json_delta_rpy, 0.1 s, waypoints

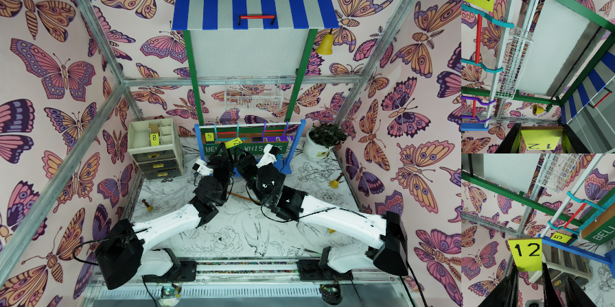R 306 31 380, 91 41 -4, 13 -38 -92, 50. L 338 84 375, 96 -12 23, -17 39 91, 35. Camera -115 62 903, 63 0 -78, -1 -100 -1

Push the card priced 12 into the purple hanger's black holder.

{"right": {"position": {"x": -0.2, "y": 0.4, "z": 2.0}, "rotation": {"roll": 0.4, "pitch": 0.1, "yaw": -0.1}}, "left": {"position": {"x": -0.7, "y": -0.1, "z": -9.5}, "rotation": {"roll": 2.0, "pitch": 1.8, "yaw": 0.0}, "grip": 0.37}}
